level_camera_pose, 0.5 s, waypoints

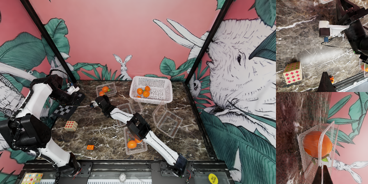R -277 737 556, -30 32 90, -14 -95 29, 3. L -391 611 391, 33 93 14, 95 -32 -6, 0. Camera 798, 1 77 64, 100 -1 0
R431684389470532590486405529003 L402653348533593514595468494000

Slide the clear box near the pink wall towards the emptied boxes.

R432685388469528591487404526026 L402653348533593515595468494000
